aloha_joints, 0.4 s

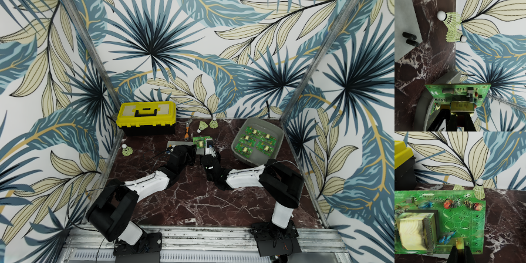R joints 50 105 49 35 51 12, 385 -41 150, 97 -3 -23, -1 -100 6, 7. L joints -38 90 45 27 -5 -105, 378 31 179, 79 -51 -34, 40 2 92, 7. Camera -93 67 887, 63 -6 -78, -9 -100 1
[-0.663, 1.576, 0.782, 0.469, -0.094, -1.826, 0.07, 0.879, 1.834, 0.860, 0.619, 0.889, 0.214, 0.08]

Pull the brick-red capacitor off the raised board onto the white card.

[-0.680, 1.527, 0.745, 0.456, -0.101, -1.825, 0.00, 0.875, 1.834, 0.857, 0.624, 0.895, 0.218, 0.00]
